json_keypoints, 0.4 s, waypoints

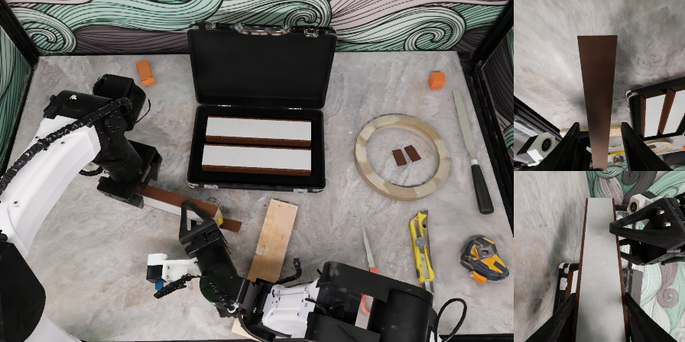R 271 126 117, 89 45 -7, 2 13 99, 58. L 313 213 134, -1 -12 -99, 94 -35 3, 53. Camera -1 7 840, 45 0 -89, 0 -100 0
{"right": {"points": [164.4, 72.1, 125.5, 270.7, 120.8, 78.1, 272.0, 130.7, 155.6]}, "left": {"points": [314.1, 226.9, 252.7, 346.9, 200.0, 134.7, 278.5, 225.6, 132.4]}}

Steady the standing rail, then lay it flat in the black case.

{"right": {"points": [164.4, 72.1, 125.5, 271.0, 123.3, 98.0, 271.6, 128.2, 135.8]}, "left": {"points": [313.9, 226.9, 251.7, 321.9, 209.4, 132.9, 303.2, 216.4, 132.2]}}
